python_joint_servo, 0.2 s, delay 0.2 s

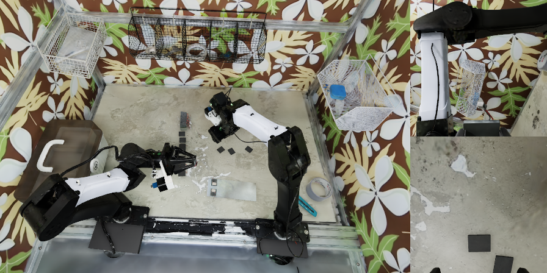R joints 36 114 92 -54 -1 -6, 347 -44 97, 16 15 -98, 67 -74 0, 54. L joints -36 60 12 65 53 61, 138 43 273, 0 -99 17, -27 -16 -95, 22. Camera -169 -16 926, 52 3 -85, 9 -100 2
right.servo_j([0.625, 1.994, 1.604, -0.940, -0.011, -0.106])
right.gripper.move(0.054)
left.servo_j([-0.620, 1.046, 0.217, 1.137, 0.925, 1.062])
left.gripper.move(0.022)

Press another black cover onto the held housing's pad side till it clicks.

right.servo_j([0.623, 2.022, 1.588, -0.959, 0.016, -0.120])
left.servo_j([-0.620, 1.046, 0.218, 1.137, 0.923, 1.062])
left.gripper.move(0.009)
